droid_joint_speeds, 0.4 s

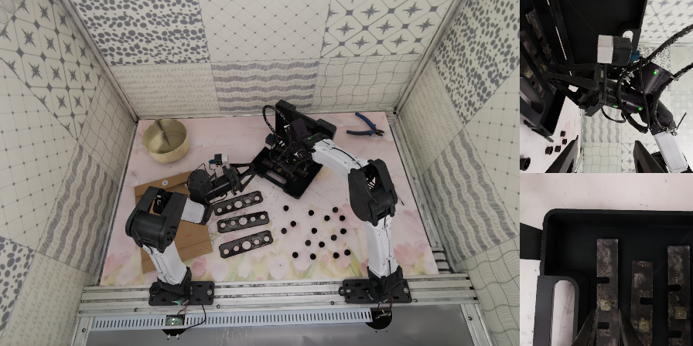R joints 28 124 98 -37 -13 -25, 443 -27 59, 26 41 -87, 82 -57 -2, 20. L joints -16 103 31 70 44 -88, 358 84 152, 50 -87 -1, 2 0 100, 50. Camera -139 38 977, 51 2 -86, -1 -100 -2

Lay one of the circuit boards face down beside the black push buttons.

[0.00, 0.01, -0.01, 0.00, 0.01, 0.01, 0.79, 0.00, 0.00, 0.00, 0.00, 0.00, 0.00, 0.47]
